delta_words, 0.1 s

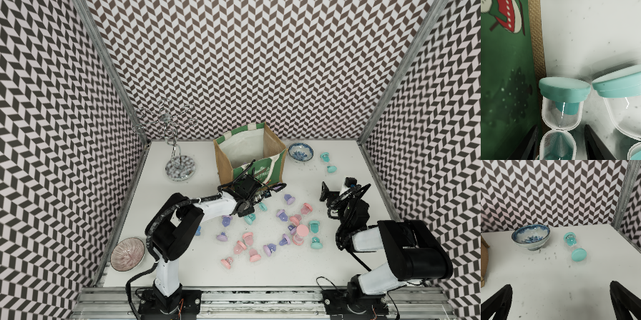R 370 761 490, 4 15 99, 100 3 -5, 92. L 11 857 469, 13 86 48, 32 43 -85, 47. Camera 883, -1 77 63, 100 1 0

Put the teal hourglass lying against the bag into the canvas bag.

L right 9 down 1 away 5 tipnear 1 cw 1 tipright 1 close 1
